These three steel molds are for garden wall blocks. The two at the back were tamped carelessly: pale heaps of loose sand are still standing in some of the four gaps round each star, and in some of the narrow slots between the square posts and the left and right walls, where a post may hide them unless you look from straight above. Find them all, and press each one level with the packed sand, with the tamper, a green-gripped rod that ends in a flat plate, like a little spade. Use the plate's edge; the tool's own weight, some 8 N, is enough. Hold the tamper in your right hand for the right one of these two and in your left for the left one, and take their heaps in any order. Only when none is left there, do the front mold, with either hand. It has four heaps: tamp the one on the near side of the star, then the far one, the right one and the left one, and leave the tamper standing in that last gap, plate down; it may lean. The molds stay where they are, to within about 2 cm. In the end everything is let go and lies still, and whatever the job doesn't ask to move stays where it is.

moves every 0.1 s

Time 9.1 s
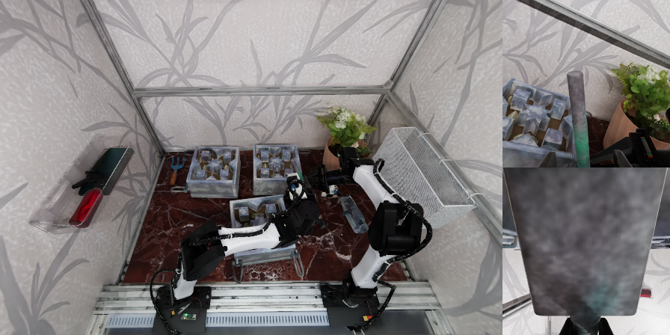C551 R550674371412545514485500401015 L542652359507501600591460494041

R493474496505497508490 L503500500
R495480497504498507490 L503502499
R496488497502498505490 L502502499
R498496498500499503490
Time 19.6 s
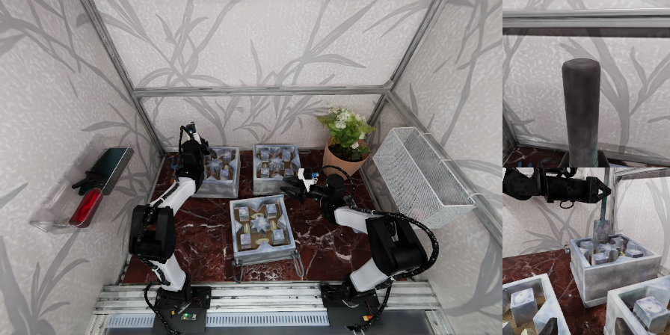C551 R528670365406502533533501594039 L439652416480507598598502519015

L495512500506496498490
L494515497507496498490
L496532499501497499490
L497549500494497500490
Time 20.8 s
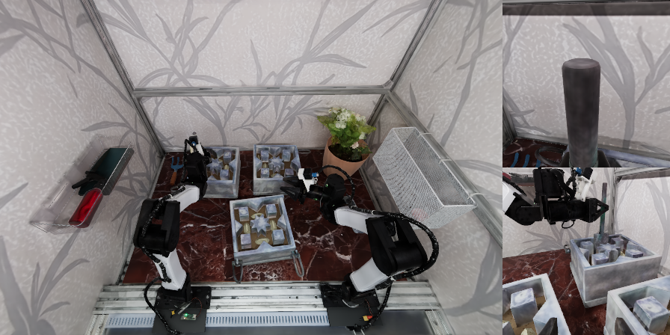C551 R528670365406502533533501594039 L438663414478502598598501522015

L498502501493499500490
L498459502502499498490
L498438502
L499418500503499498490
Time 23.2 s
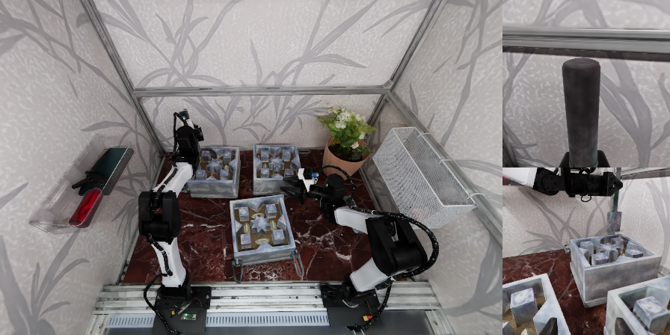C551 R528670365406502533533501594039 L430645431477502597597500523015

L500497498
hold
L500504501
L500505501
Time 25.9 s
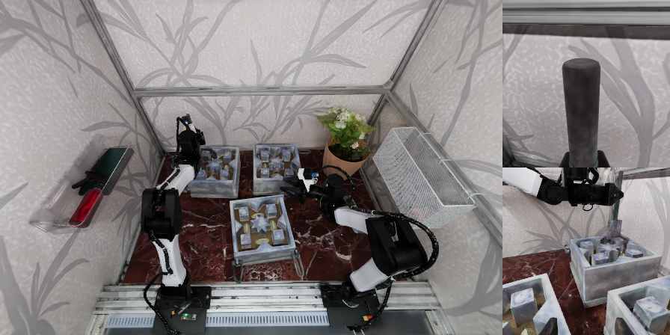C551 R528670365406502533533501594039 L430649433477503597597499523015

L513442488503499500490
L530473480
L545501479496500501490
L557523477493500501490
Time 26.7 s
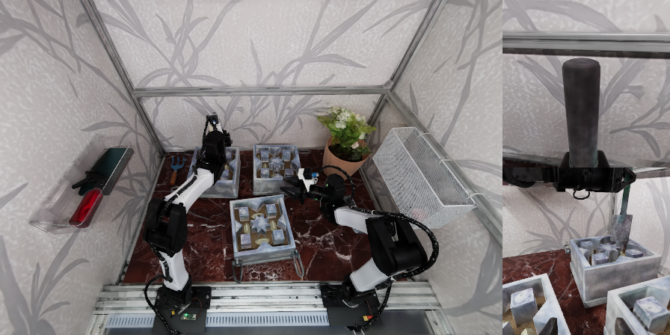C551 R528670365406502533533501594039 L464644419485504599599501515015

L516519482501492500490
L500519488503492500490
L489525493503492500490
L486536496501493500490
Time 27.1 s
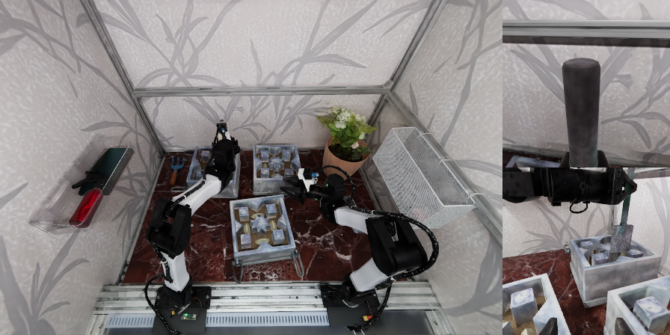C551 R528670365406502533533501594039 L469649415482503598598500518015

L489544498500494501490
L491556499495496503490
L493569501490496505490
L494591501481497509490
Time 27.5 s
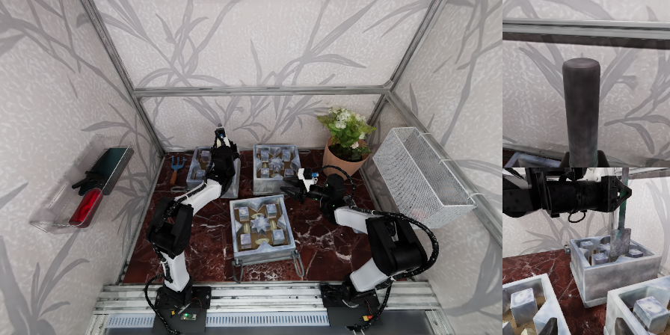C551 R528670365406502533533501594039 L467651414480497598598496520015

L494612501473497512490
L494632499466498515490
L493652496460498518490
L493661495456498520490
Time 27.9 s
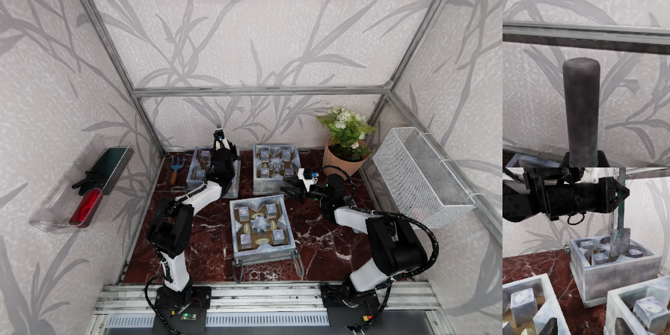C551 R528670365406502533533501594039 L466651413479494598598494521015

L492670493452498522490
L495634500462498517490
L498598506473499512490
L499556507481499509490
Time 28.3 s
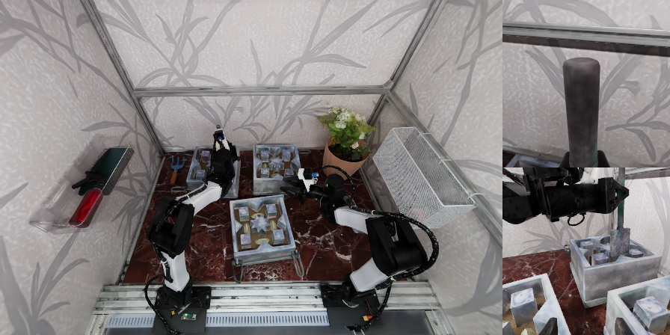C551 R528670365406502533533501594039 L466651413478493597598494521015

L499515508489499505490
L500493509489499505490
L499471508490500505490
L497465507494505503490
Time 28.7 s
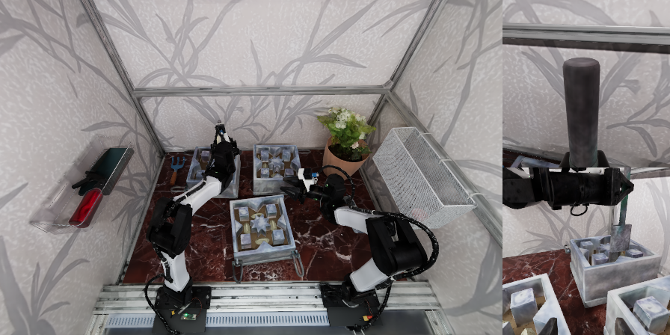C551 R528670365406502533533501594039 L467646415479499598598498521015

L494467505497510502490
L492478506499520502490
L492490511499528503490
L495501516499538504490
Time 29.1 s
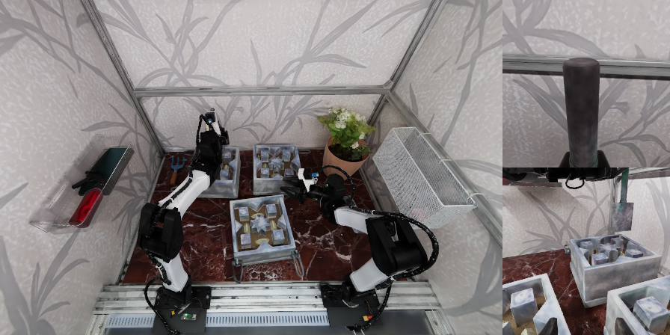C551 R528670365406502533533501594039 L461634417496495600600497504015

L500507517499546505490
L507511515499553505490
L512513515500558505490
L517523516498560504490
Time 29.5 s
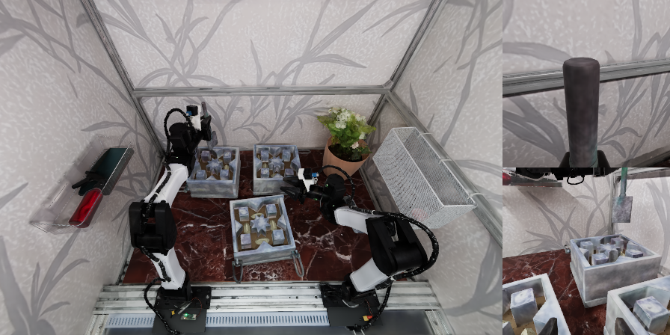C551 R528670365406502533533501594039 L454630422538493592592502462015

L517539514495560504490
L515551510491555504490
L512557506488551504490
L509555503486540502490
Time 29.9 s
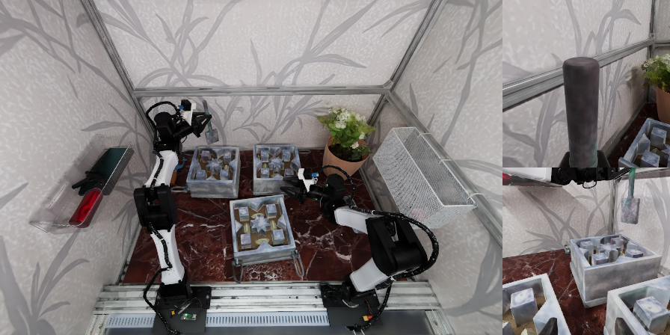C551 R528670365406502533533501594039 L455633427579493561561509422015

L506551501486530501490
L504545500485518500490
L502539503486510499490
L500538507486504499490
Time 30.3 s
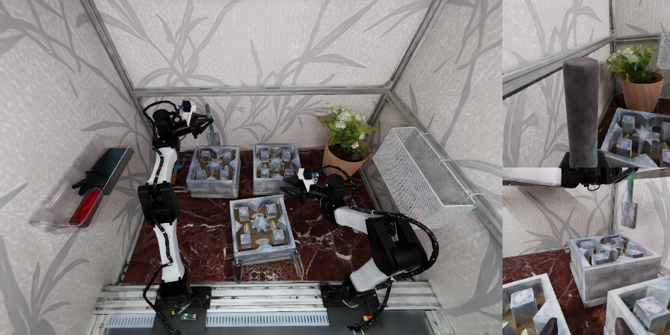C551 R528670365406502533533501594039 L457635424590496544544510411015

L497538512486501498490
L496539515486499498490
L495540516485498498490
L495539516485497498490
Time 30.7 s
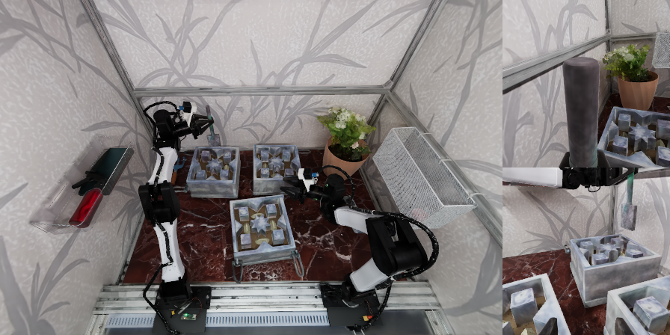C551 R528670365406502533533501594039 L457638424591497541541508409015

L496532512487497498490
L496520508491497499490
L497507503496498499490
hold
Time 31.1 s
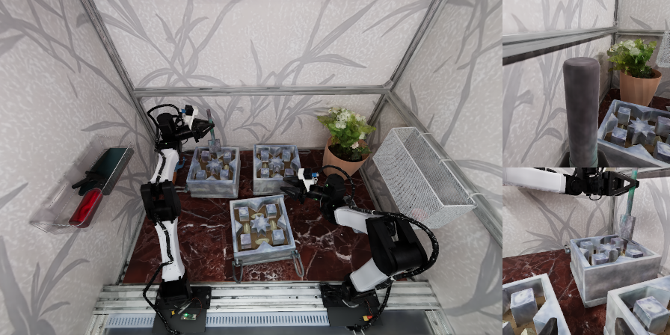C551 R528670365406502533533501594039 L456645427590500544544498410015

hold
L501500498
L502499497
L502498497
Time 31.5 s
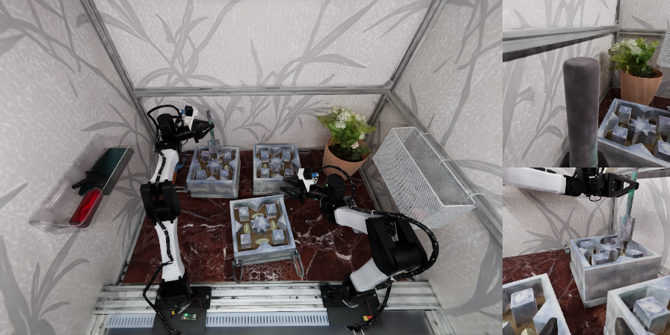C551 R528670365406502533533501594039 L456646427590500544544497410015

L502495497
L502493497
L502492497
L502493497
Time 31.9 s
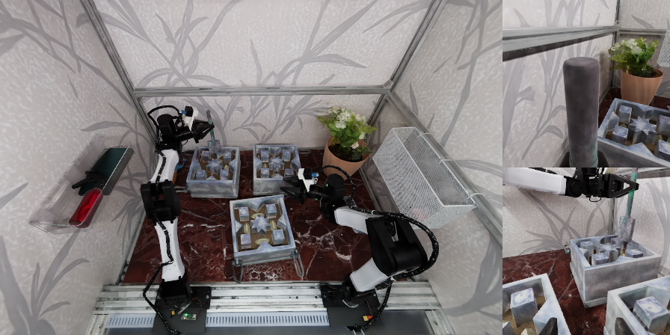C551 R528670365406502533533501594039 L456646427590500544544498410015

L502494497
L502495497
L501495497
L498501497502500499490
L496507497504499498490
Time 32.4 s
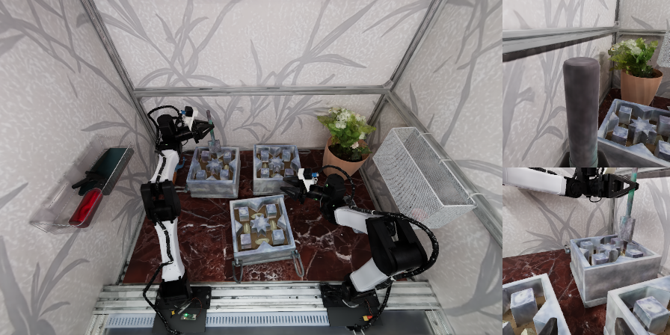C551 R528670365406502533533501594039 L456647427590499544544498410015

L497514497503499498490
L497513497503499499490
L497508498504499500490
L497508498505498501490
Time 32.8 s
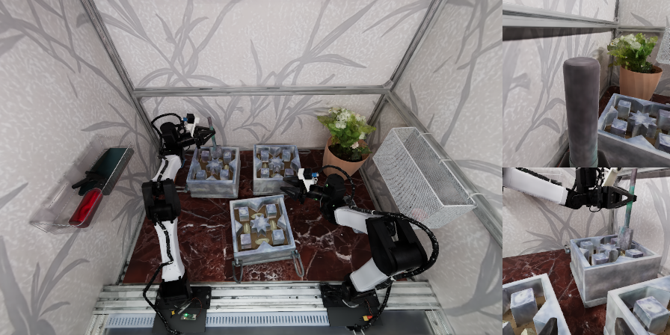C551 R528670365406502533533501594039 L456655427590498544544497410015

L496521500501499500490
L496534501496499499490
L496542502492499499490
L496551504488500498490
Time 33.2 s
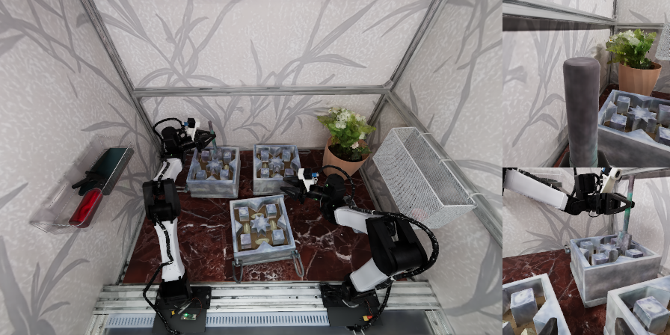C551 R528670365406502533533501594039 L456659425590497543543498410015

L497565504482499498490
L497579505477499497490
L497584505474499497490
L497586505471500496490
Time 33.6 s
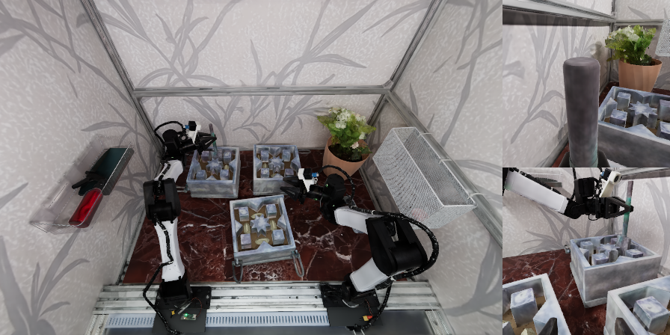C551 R528670365406502533533501594039 L457662425590497543543499410015

L496555506480499497490
L495528507489498498490
L495493506496498499490
L495460505502498500490
L495439505
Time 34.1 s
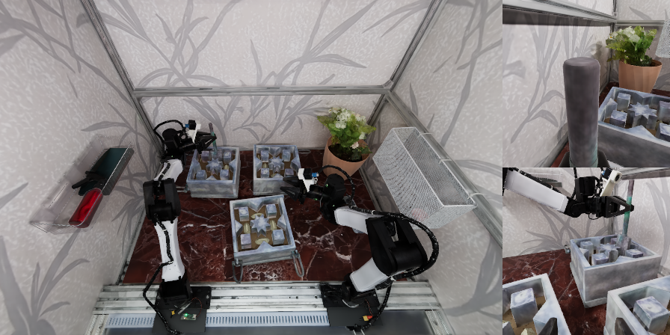C551 R528670365406502533533501594039 L456659426590498543543498410015

L495422503503498500490
L497433500502494500490
L498453498498491499490
L501474497496483498490
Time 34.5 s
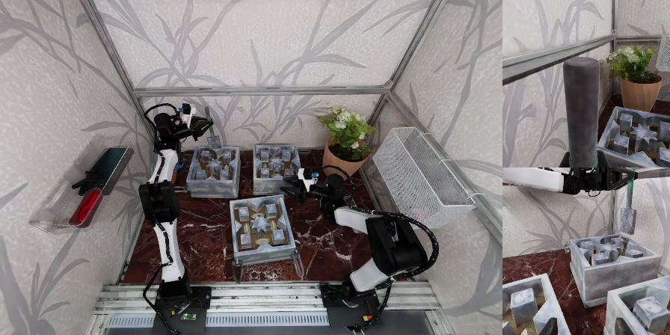C551 R528670365406502533533501594039 L456639425589495545545504411015

L502484498497475498490
L503488498500465498490
L508485497504460499490
L509480496507454499490
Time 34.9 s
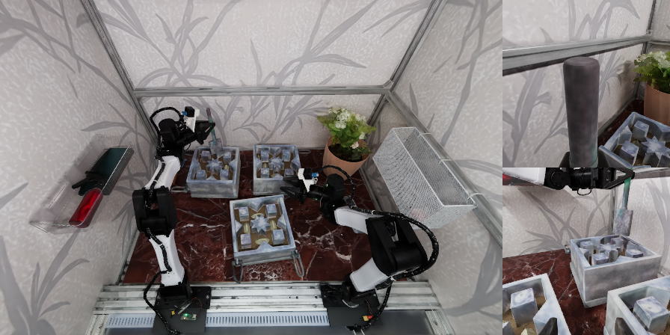C551 R528670365406502533533501594039 L460640421573499569569495427015

L505474495510450500490
L499473495511447500490
L491473495512444500490
L485477495511444500490
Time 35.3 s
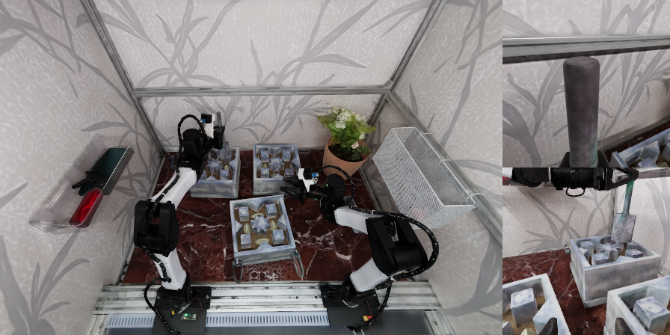C551 R528670365406502533533501594039 L468641418543503590590496458015

L481481494510445500490
L478484493509450500490
L477485491508454500490
L477486492508463500490
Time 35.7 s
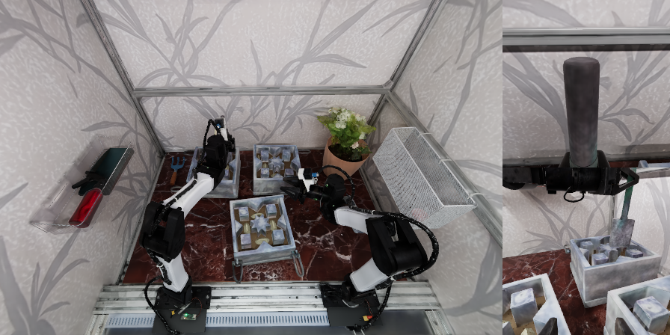C551 R528670365406502533533501594039 L470644416501505600600500499015

L479489495508470500490
L482489500508480500490
L487489503508487500490
L492490505507492500490
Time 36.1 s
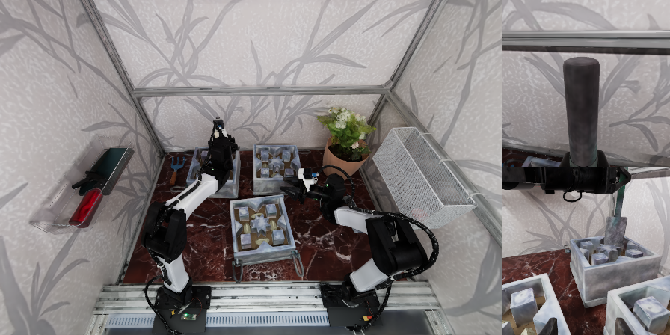C551 R528670365406502533533501594039 L465643413479503598598502521015

L496492506507495500490
L499493507506496500490
L500493507506497500490
L501493506505498499490
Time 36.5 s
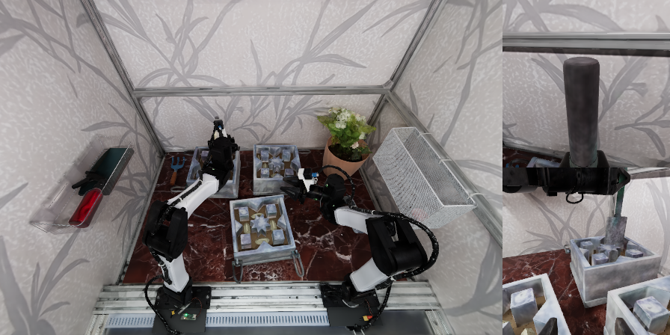C551 R528670365406502533533501594039 L464644414476501597597502524015

L502491504505499499490
L502487502505500498490
L502485500505500498490
L502488499504501499490
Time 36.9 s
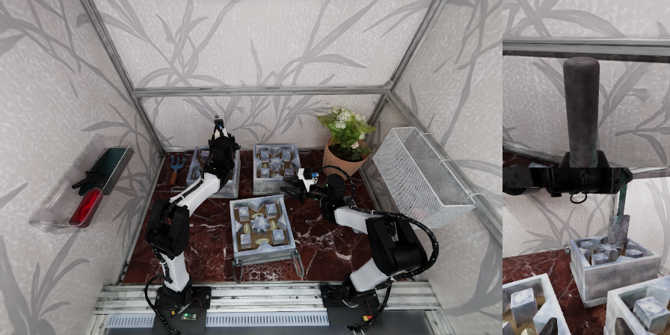C551 R528670365406502533533501594039 L464641415474498597597501526015

L501495499
L501502499
L501505500
L500505500
L502512498
L503520496499501500490
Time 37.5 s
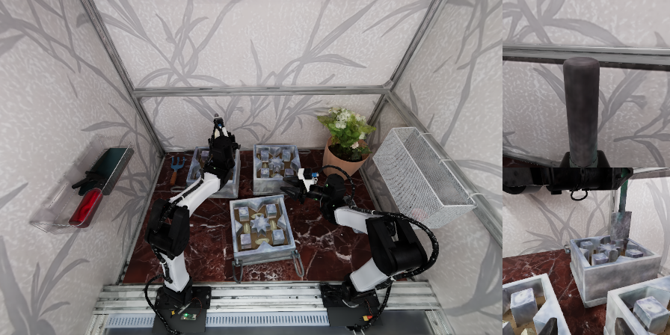C551 R528670365406502533533501594039 L465640415474495597597499526015

L503530496
L503538496
L502544498
L501547500
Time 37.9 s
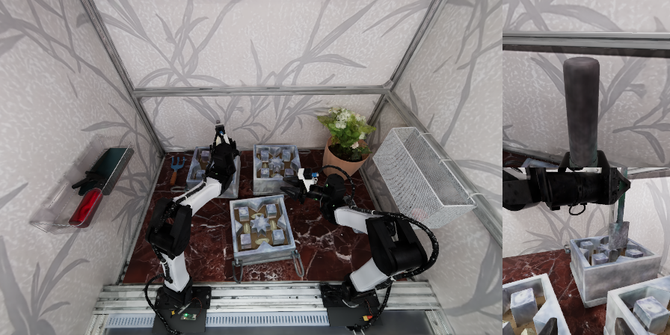C551 R528670365406502533533501594039 L465646414475496597597500525015

L501557501495500502490
L501564501491500504490
L500572500485500507490
L499576498481500509490
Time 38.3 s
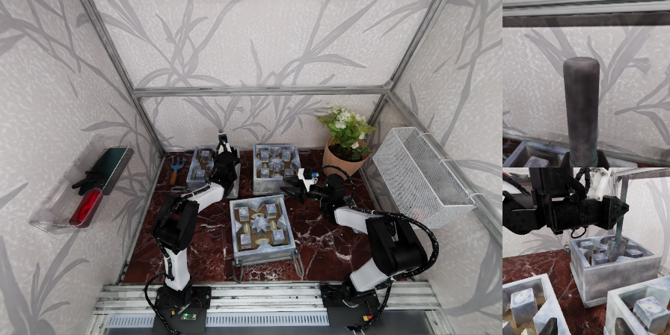C551 R528670365406502533533500594039 L466660414475499597597502525015

L497586495477500510490
L496605493472499512490
L494614491468499514490
L493619490465499515490
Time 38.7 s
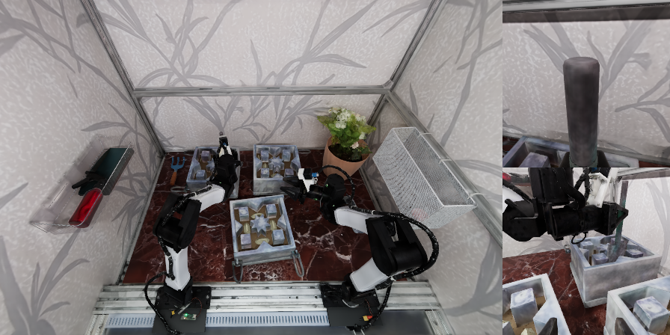C551 R528670365406502533533500594039 L466663414475498597597502525015

L496576494476500510490
L498540499487500505490
L498499499495500501490
L499458499503501498490
L499438499502501498490
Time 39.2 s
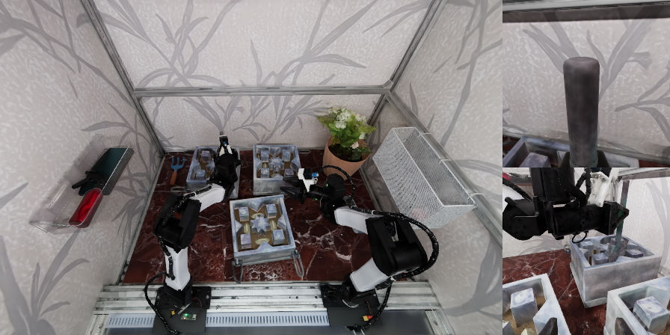C551 R528670365406502533533500594039 L466661415475499597597503525015

L498417497503500498490
L500418490505504497490
L501431485505507497490
L510453478502515498490
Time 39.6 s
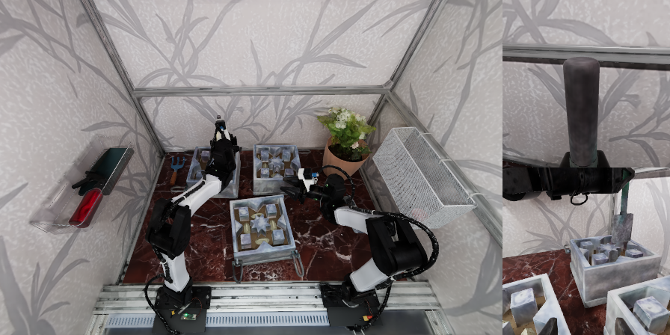C551 R528670365406502533533500594039 L467639414478493597598499522015

L519470477499522500490
L531478472499532502490
L539480465500539501490
L547481458500546501490
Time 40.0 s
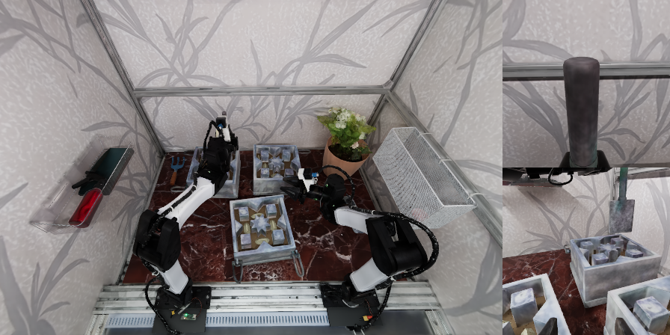C551 R528670365406502533533500594039 L476631406506492599600501494015

L550481454501550501490
L553484450501553501490
L555488446500555502490
R498494501500499500500 L556493444498556502490
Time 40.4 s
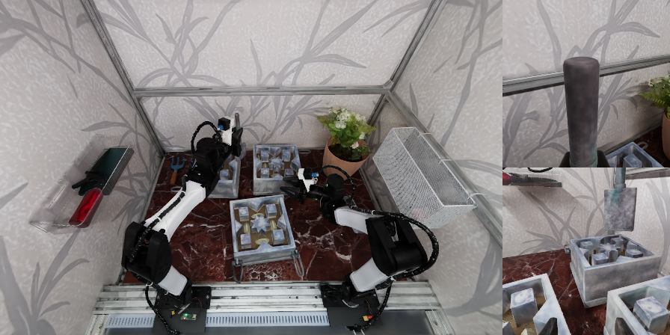C551 R528670365406502533533500594039 L490625395552491585585503448015

R497487501500498499500 L555497442497556503490
R493470503500497498500 L550498443496553503490
R490456503500495497500 L545494445497550502490
R488446503500494496500 L538492454498544501490
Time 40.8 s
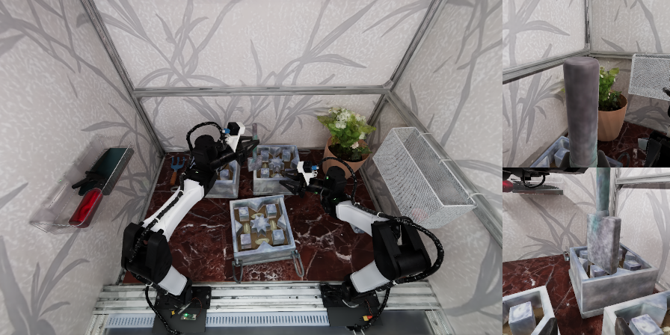C551 R526659367405501531531497595039 L505624379587494548548504413015

R487446502497493495500 L532498463497538501490
R488456502494493494500 L524506474495528502490
R488463501492493493500 L517511482494521502490
R491477499491494494500 L511510490493513502490
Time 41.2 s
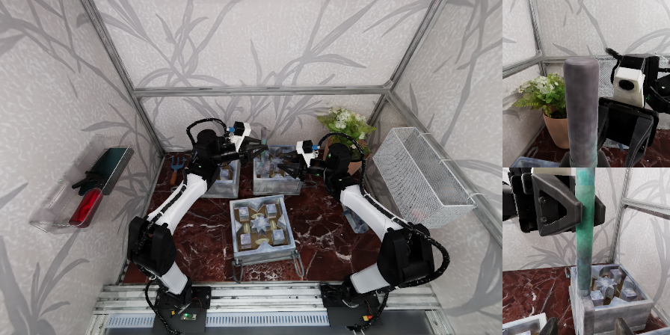C551 R522637369403502526526491596039 L512623371597494522522504403015

R492488499490494494500 L506508496494507501490
R495506499490496495500 L503506500495503501490
R496514501490497496500 L501506503495501501490
R497517501492498497500 L501507504494500501490
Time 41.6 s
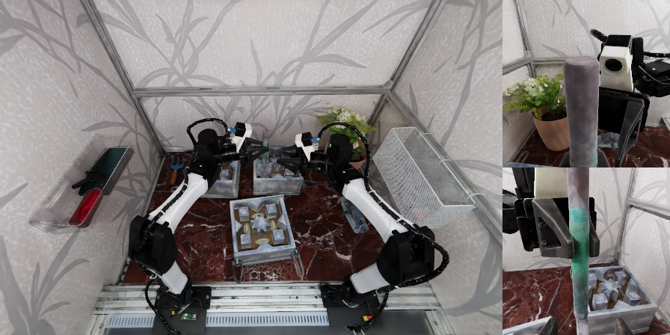C551 R521633369403506523523493597039 L513623369598494517517505402015

R498514502494498498500 L501507505494499501490
R498511502495498499500 L501508506494499501490
R498510502496498499500 L501508505495499501490
R498508502497498499500 L501508504496499501490
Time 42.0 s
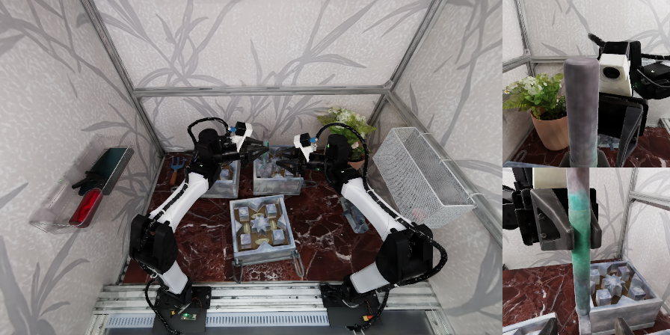C551 R521636369403508522522498598039 L513623370598495517517502401015

R499504501 L500506503497499501490
L500503502
R500496499 L499502501
R500497499
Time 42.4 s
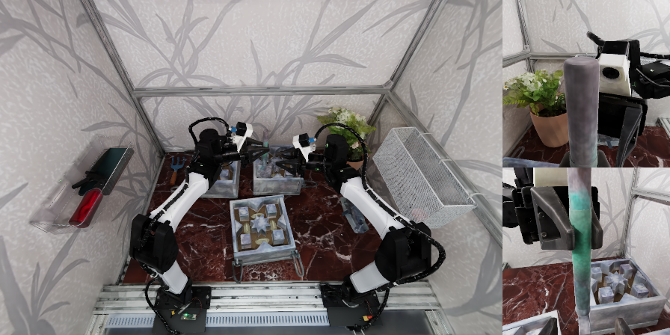C551 R520637369403509521521499598039 L513624370598496517517500401015

hold
hold
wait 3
R498499500
R495499501
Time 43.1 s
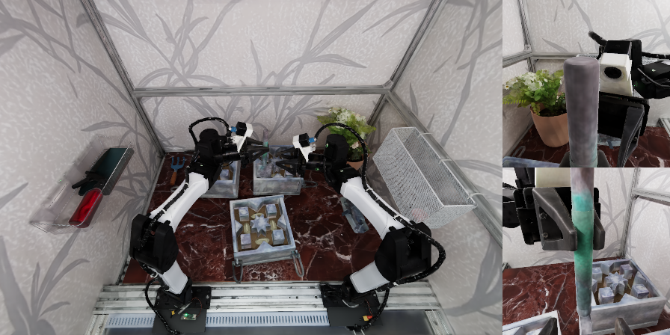C551 R520637369403509520520498598039 L513624371598496518518500402015

R487499502
R480499505
R472501509
R469503513499502500500
